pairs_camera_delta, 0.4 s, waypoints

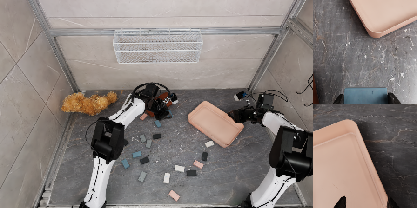R 411 49 976, -37 -4 93, 91 -24 35, 44. L 63 50 982, 65 31 70, 32 72 -62, 43. Camera 885, -1 -65 -76

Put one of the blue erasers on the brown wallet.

R: position x=+7 y=-10 z=+15 rotation rx=-8.8 ry=-7.9 rz=-9.8 grip=-1 | L: position x=-63 y=-62 z=+68 rotation rx=-0.7 ry=-10.8 rz=-12.3 grip=-13
